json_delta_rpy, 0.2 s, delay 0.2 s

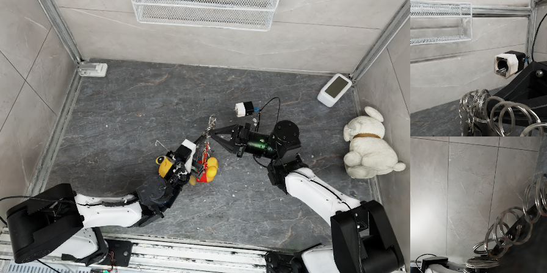R 300 -17 265, 17 99 1, 9 0 -100, 1. L 284 18 250, 88 -45 15, -44 -89 -7, 2. Camera -47 -12 924, 46 2 -89, 8 -100 1

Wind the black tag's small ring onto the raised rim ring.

{"right": {"position": {"x": 0.2, "y": 0.2, "z": -0.6}, "grip": 0.00}, "left": {"position": {"x": -0.3, "y": -0.5, "z": -0.1}, "rotation": {"roll": 0.0, "pitch": 0.0, "yaw": -0.2}, "grip": 0.00}}
